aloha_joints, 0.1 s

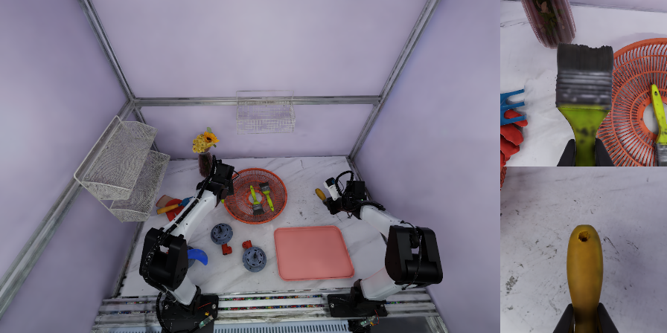R joints -4 92 52 -13 -19 -23, 397 -276 75, 59 28 -76, 42 -91 -1, 20. L joints -19 94 75 -35 -18 -21, 420 209 168, 64 10 -76, 14 -99 -2, 16. Camera -109 88 906, 66 -1 -75, -1 -100 0
[-0.338, 1.635, 1.316, -0.614, -0.316, -0.373, 0.17, -0.075, 1.602, 0.902, -0.229, -0.330, -0.393, 0.21]

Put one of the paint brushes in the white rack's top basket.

[-0.203, 1.509, 1.434, -0.765, -0.210, -0.226, 0.00, -0.075, 1.602, 0.902, -0.229, -0.330, -0.393, 0.00]
